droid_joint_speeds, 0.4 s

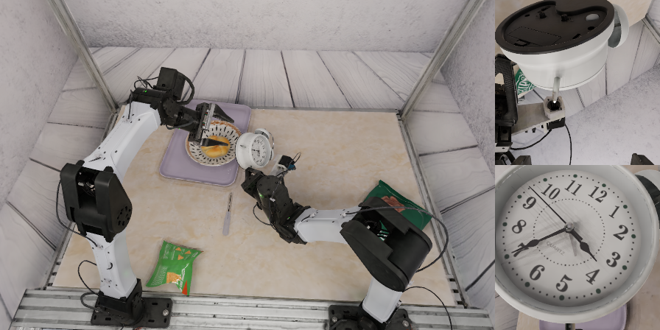R joints 48 104 46 39 20 66, 370 13 132, 85 42 -31, -1 -58 -82, 6. L joints -12 114 108 -57 53 -88, 419 80 251, 11 -84 -53, 84 -21 49, 59. Camera -96 -1 867, 55 3 -83, 4 -100 0

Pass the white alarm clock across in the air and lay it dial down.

[0.02, 0.01, 0.00, -0.01, -0.01, 0.03, 1.00, -0.02, 0.00, -0.01, 0.03, -0.01, -0.03, 0.32]
